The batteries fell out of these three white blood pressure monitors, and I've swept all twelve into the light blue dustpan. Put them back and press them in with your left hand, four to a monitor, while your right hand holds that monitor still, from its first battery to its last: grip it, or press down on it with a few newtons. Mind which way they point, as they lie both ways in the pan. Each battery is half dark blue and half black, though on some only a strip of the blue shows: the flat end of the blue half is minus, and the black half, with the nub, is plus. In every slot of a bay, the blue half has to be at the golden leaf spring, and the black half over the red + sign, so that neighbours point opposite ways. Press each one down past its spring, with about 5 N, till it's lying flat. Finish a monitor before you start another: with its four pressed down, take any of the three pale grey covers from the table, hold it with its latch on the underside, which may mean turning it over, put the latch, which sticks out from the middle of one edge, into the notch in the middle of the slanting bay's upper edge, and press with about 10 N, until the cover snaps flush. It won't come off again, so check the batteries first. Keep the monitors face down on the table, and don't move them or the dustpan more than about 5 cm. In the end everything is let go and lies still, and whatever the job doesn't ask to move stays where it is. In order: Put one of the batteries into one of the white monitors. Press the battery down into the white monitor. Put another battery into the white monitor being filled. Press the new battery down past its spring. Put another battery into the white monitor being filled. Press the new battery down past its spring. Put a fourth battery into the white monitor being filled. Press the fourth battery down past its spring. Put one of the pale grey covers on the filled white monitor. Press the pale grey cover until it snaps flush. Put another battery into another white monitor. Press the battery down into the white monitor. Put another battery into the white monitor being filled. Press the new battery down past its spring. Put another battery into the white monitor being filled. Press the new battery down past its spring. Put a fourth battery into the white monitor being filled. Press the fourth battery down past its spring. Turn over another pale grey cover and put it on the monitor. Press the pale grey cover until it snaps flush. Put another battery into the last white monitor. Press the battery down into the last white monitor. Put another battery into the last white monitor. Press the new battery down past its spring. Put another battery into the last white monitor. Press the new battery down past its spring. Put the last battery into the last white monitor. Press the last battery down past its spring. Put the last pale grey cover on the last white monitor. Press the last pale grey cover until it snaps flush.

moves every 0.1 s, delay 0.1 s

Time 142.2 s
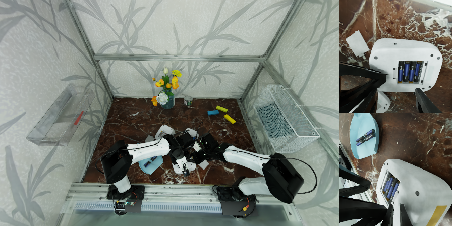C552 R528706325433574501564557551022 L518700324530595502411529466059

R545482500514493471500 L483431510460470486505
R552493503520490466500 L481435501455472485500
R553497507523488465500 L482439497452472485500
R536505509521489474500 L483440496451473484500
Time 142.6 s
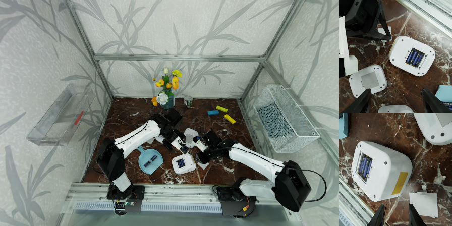C552 R544705325463592507577527558034 L513680333548586483432525431070

R518513511518490483500 L485437496451473483500
R499519510513493493500 L486435498451474481500
R485518512510496502500 L486433499452475479500
R476504516509497508500 L488435501453476477500
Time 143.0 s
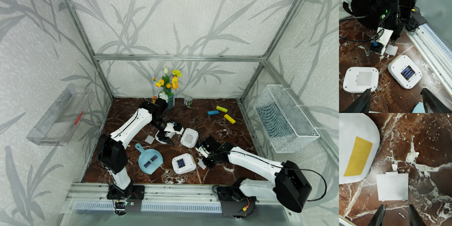C552 R556713323488598514575500566034 L509666338567567468455502411070

R472492518509498512500 L489435502454477477500
R471484517508498513500 L496444500462481480500
R473484514507498513500 L502452499469485482500
R474484512506498512500 L503465496480491488500
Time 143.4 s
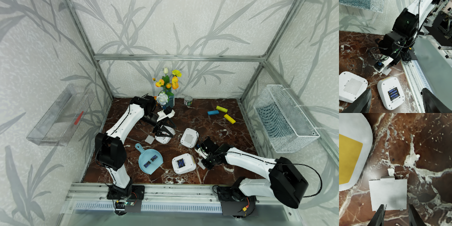C552 R557718324491598516575496566034 L505652341586537465475470408070

R475484511505498512500 L500473494489494492500
R477485509505499511500 L498476495497497495500
R482486508504499509500 L497482494499498496500
R487490506503500506500 L496484495501499497500
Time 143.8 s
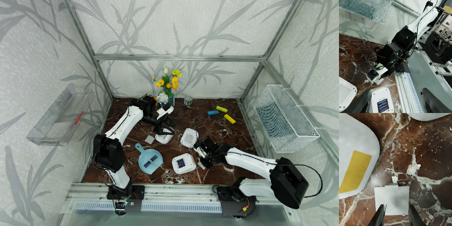C552 R553716326485597520574497568034 L507647341591523466479454414070

R494495503501501503500 L496485495502499498500
R498499500 L496487495502499498500
L497490496
L498494498
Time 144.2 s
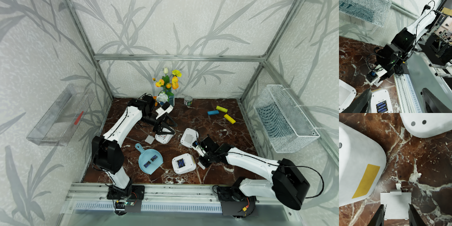C552 R550714327481596522573499568034 L507645341592522467479455413070

hold
L500502501
L500502501
L500502501
L501502501
L501502501
L500502501
L500502501
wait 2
R498509503500499500500
R496517506500498501500
R495522507
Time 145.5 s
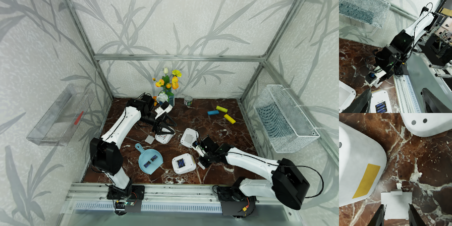C552 R550715328481596522574500567034 L506643340592521467479456413070

R496523506
R497515504
R498508503
R499504502
